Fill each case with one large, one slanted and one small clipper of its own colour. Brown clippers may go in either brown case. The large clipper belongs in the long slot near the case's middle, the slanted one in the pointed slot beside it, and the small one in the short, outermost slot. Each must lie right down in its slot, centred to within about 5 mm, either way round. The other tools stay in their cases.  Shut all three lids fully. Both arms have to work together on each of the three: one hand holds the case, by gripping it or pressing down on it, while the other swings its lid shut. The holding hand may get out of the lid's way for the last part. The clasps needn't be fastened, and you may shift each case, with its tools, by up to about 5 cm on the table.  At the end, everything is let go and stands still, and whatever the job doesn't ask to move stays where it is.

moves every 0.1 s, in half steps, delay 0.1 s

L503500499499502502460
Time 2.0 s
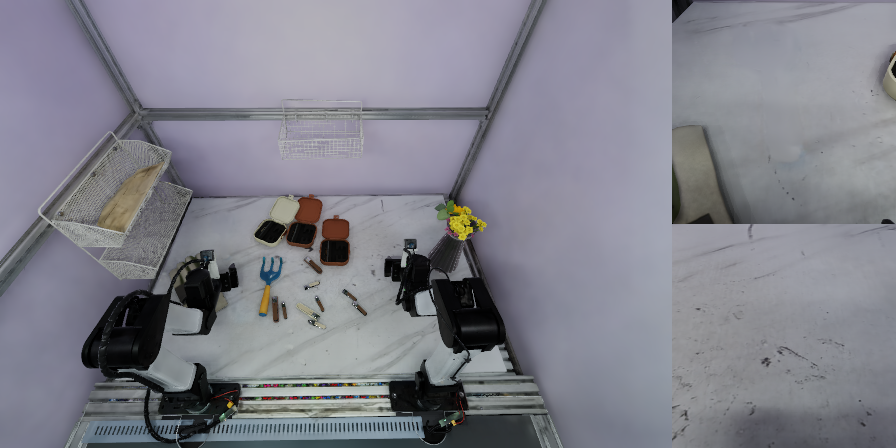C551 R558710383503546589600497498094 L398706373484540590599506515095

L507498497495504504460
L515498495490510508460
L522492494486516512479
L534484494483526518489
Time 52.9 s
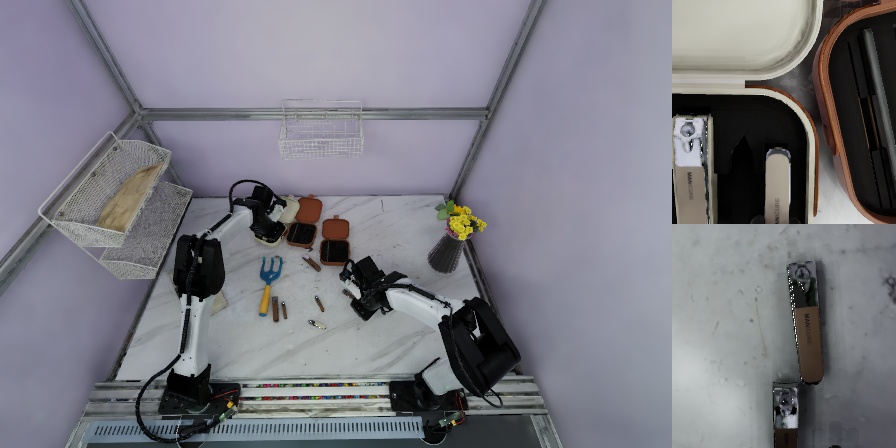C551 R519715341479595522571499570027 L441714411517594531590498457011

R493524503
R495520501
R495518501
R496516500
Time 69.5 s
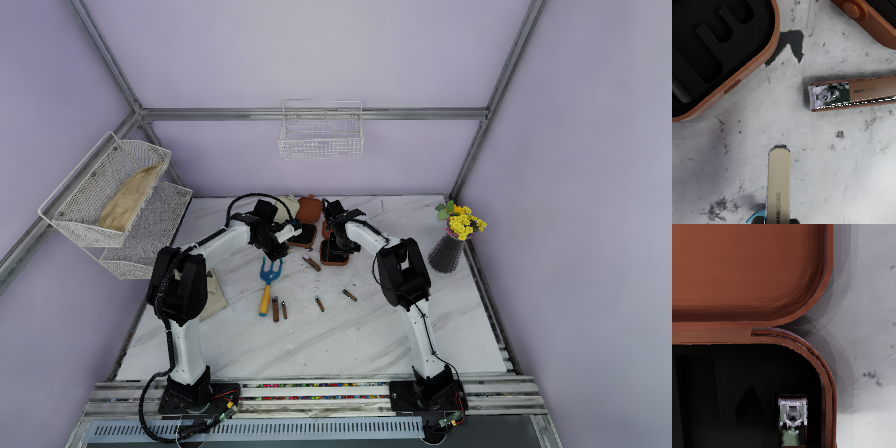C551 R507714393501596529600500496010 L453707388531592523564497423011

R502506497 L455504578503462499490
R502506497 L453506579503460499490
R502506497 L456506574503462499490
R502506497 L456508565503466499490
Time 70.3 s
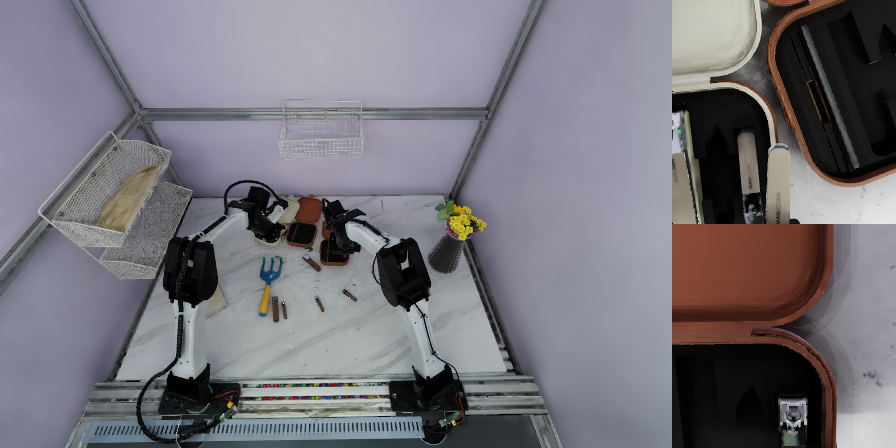C551 R507714393501596529600500496010 L443709408523591534585498447011

R502506497 L475506527502486501490
R502506497 L476506525502488501490
R502506497 L477508523502488501490
R502506497 L479508520502490501490
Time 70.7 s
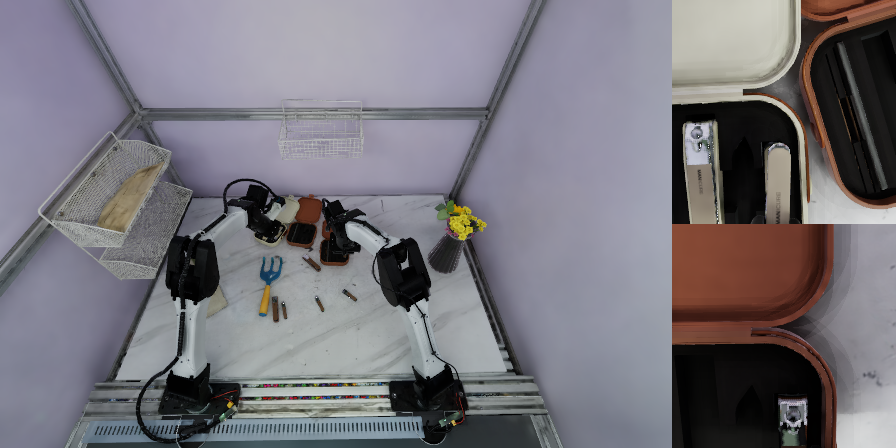C551 R507714393501596529600500496010 L441710412522591535588497452011

R502506497 L480508518502492501490
R502506497 L481506516502492501490
R502506497 L482506515502494501490
R502506497 L485504514503494502490
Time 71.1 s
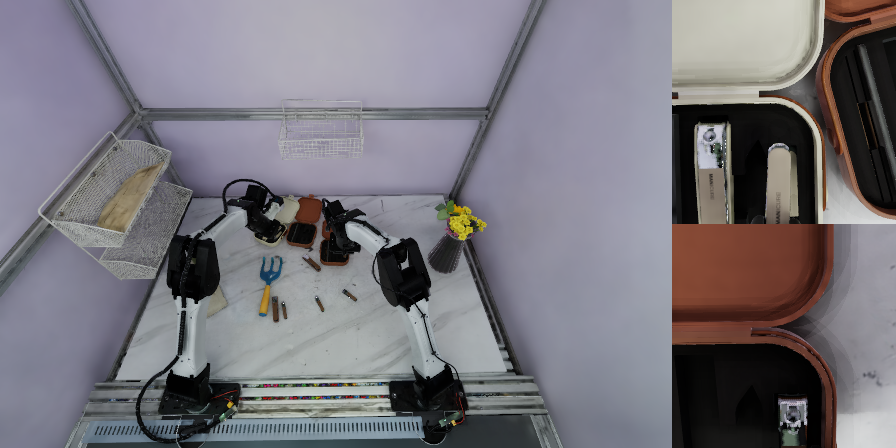C551 R507714393501596529600500496010 L440711413522591535589496454011

R502506497 L486502512
R502506497 L488502512
R502506497 L488502512
R502506497 L488502512
R502506497 L488502512
R502506497 L491502511
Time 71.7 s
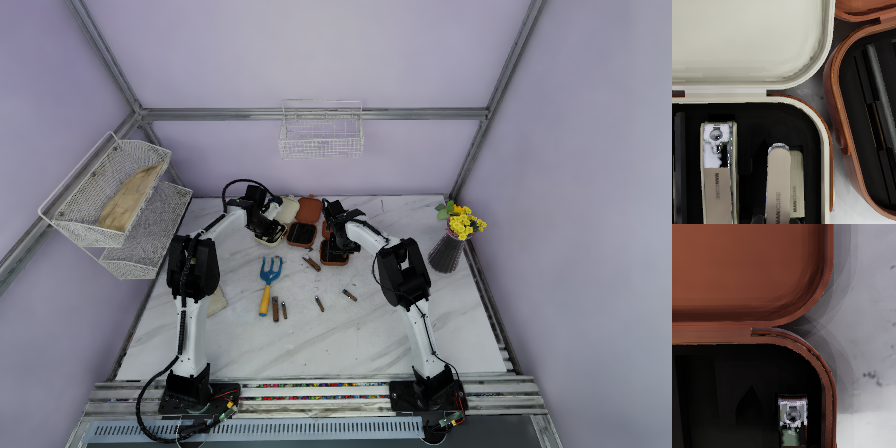C551 R507714393501596529600500496010 L439711413521591536589497455010

R502506497 L493502508
R502506497 L497502505
R502506497
R502506497
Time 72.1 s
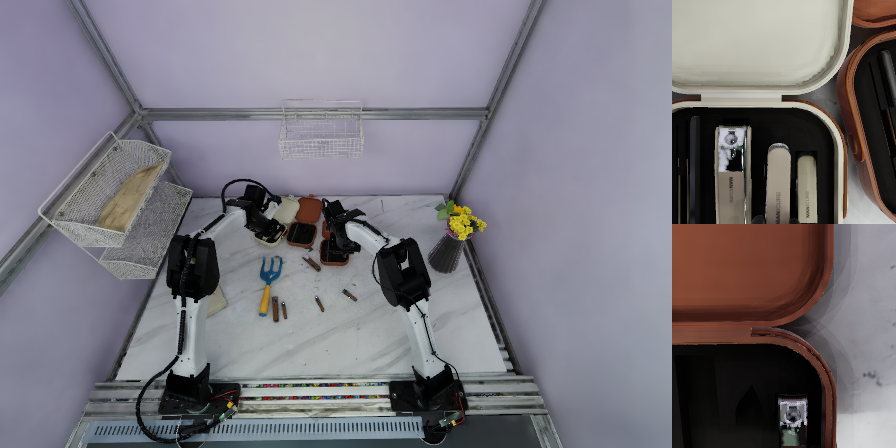C551 R507714393501596529600500496010 L438712414520591537590498456010

R502506497
R502506497
R502506497
R502504497 L500502500
R502502497 L500504500
R501496498500500500490 L497508501
R500490500 L497512498
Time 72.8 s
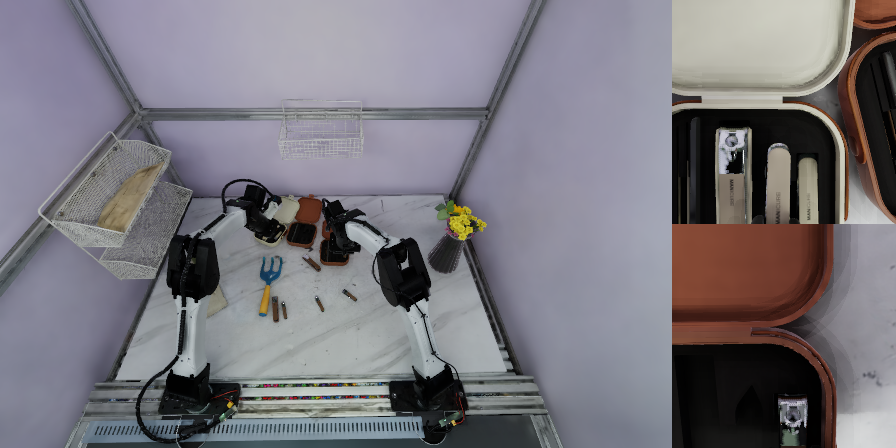C551 R507714393501596529600500496010 L438712414520591537590498457010

R499486502502502501490 L497514498
R501482503504502500490 L499516495
R500482504 L500516493
R500480504 L499514490
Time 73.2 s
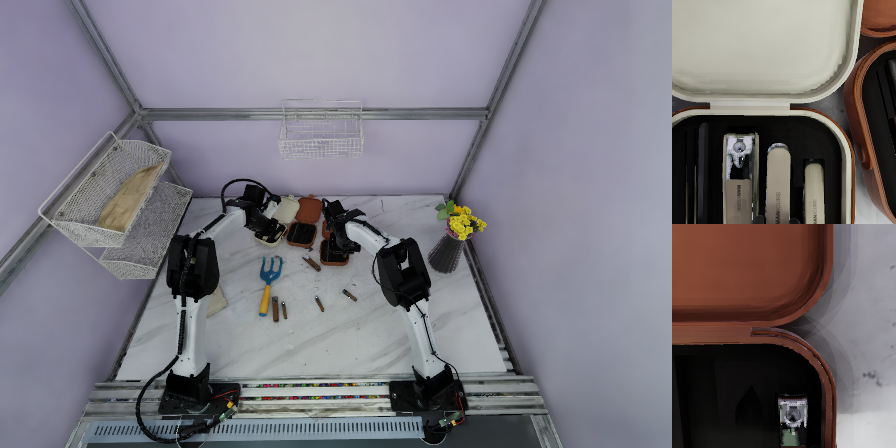C551 R507714393501596529600500496010 L437712415520590539590499457010

R500482504 L499514490
R500482504 L499514490
R500480504 L499512490
R500480504 L500508493
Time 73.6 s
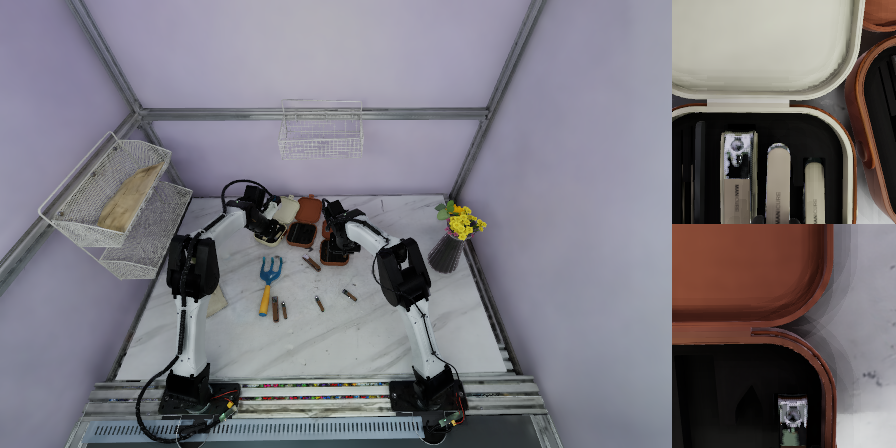C551 R507714393501596529600500496010 L437713415520590538590498457010

R500482504 L499504497
R500482504
R500482504
R501482503
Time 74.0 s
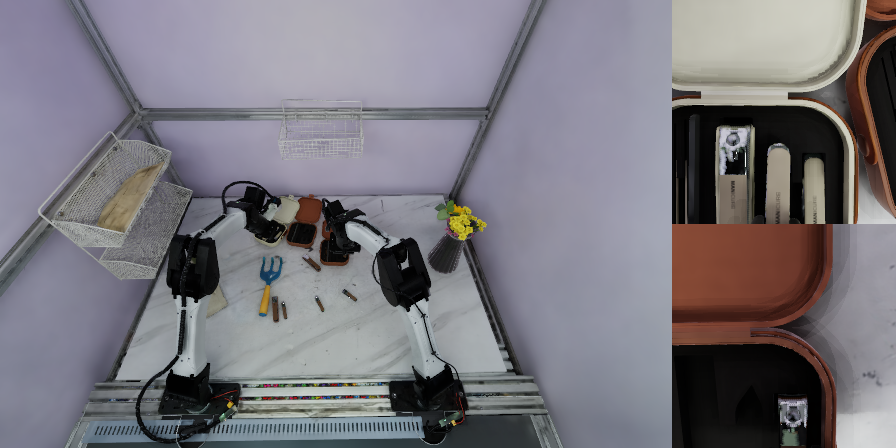C551 R507714393501596529600500496010 L437714414520591537590498457010

R502482504
R500484504
R500484504
R495484504
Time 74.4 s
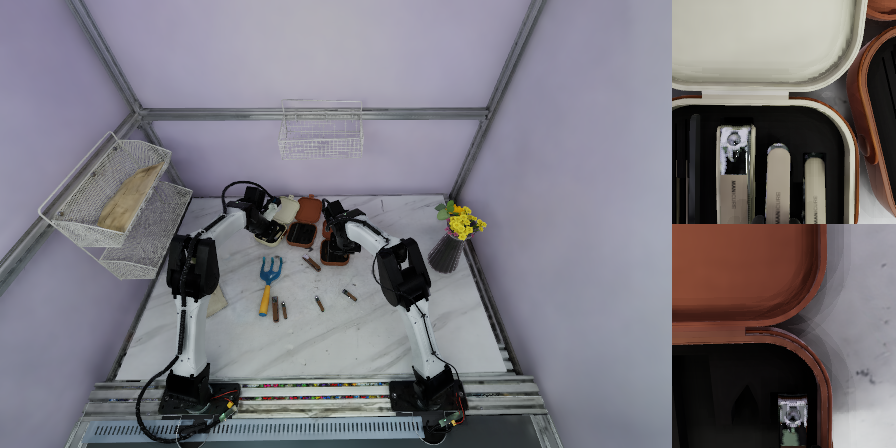C551 R508714393503596528600498495010 L437714414520591537590498457010

R494484506504498505490
R494484506504498505490
R494486506504498505490
R491486507504498505490
R492488505504498505490
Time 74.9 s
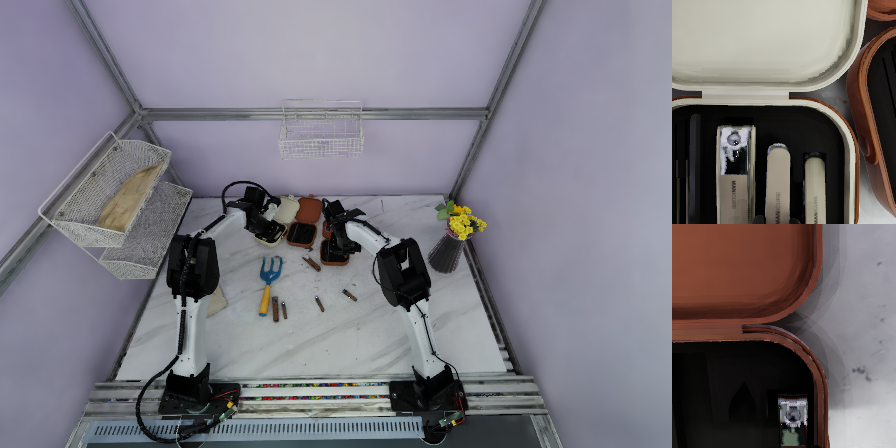C551 R508714393503596528600498495010 L437714414520591537590498457010

R494492506
R495496504
R495502501
R497504501
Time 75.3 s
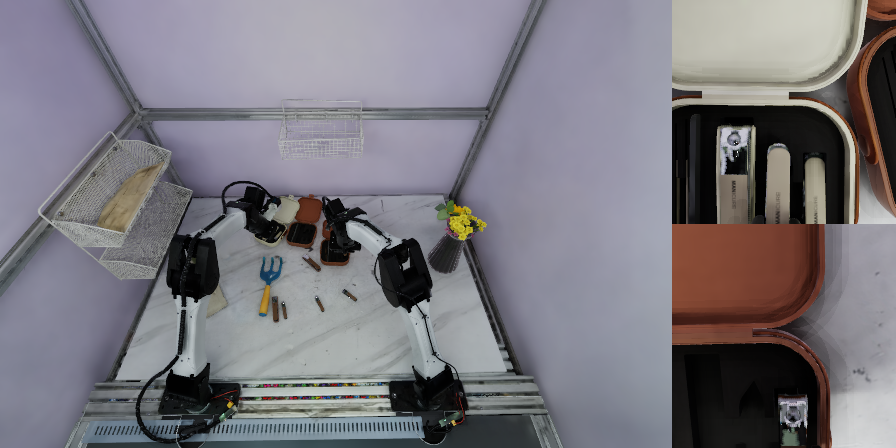C551 R507712394502595530600500495010 L437714414520591537590498457010

hold
R501504498
R501504498
R501504498
R502506497 L503498499
R503506495 L504498500
R506508494 L505498499
R506510490 L508498498500502500491
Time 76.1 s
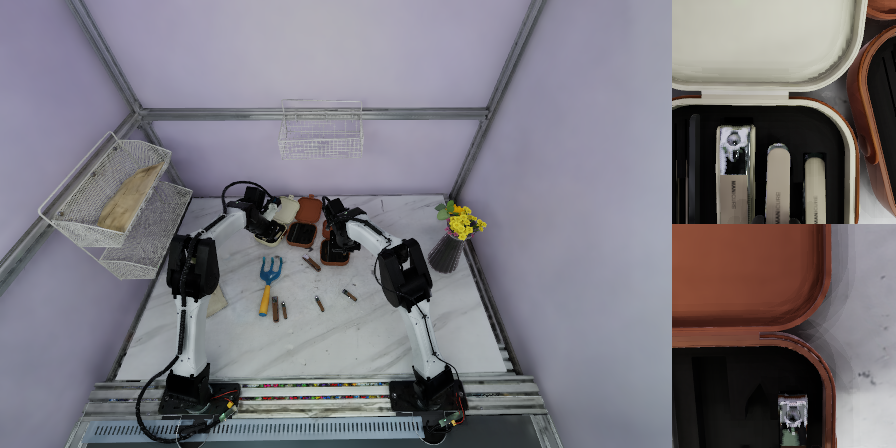C551 R507712394501595531600501496010 L437714414520591537590498457010

R508508491 L508498498
R506506494 L508498498
R504502498 L507498500
R504500498 L507498500
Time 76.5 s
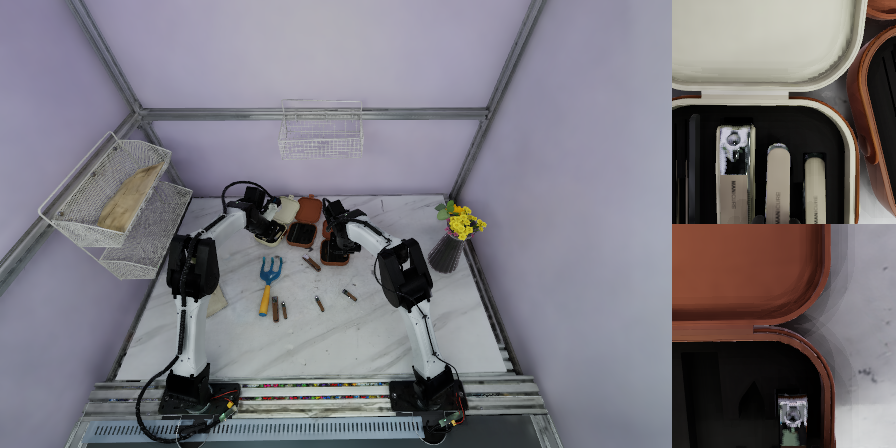C551 R507713393501595530600500496010 L437714414520591537590498457010

R505500496 L505498499
R506500494 L503498499
R505502496
hold
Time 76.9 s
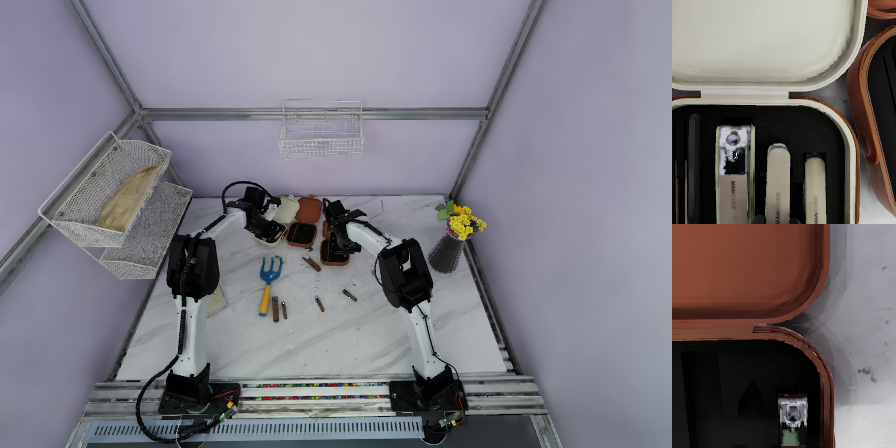C551 R507713393501595530600500496010 L437714414520591537590498457010

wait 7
R500502500500498500490 L502498501
R500504500 L503500499
R500508500 L501504498
R500508500498498499490 L502508497
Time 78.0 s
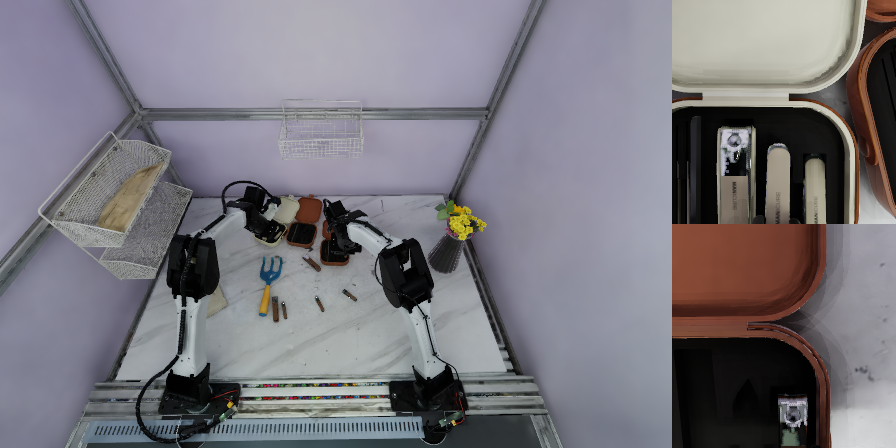C551 R508714393501595530600500496010 L437713414520591537590498457010

R498508499 L502512497497500501491
R498510499 L502514497
R498510499 L502516497
R498512499 L502516497
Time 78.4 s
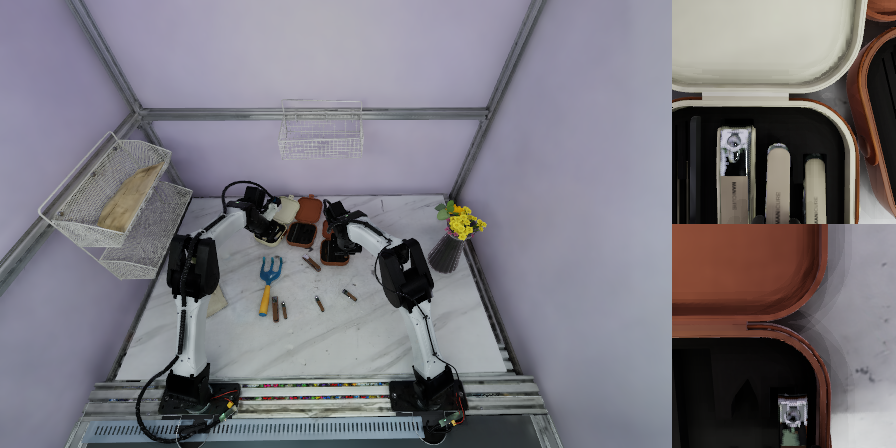C551 R508714393501595530600500497010 L437714414520591537590498457010

R499512497 L502516497
R501512498 L502514497
R499510497 L502514497
R499510497 L502514497
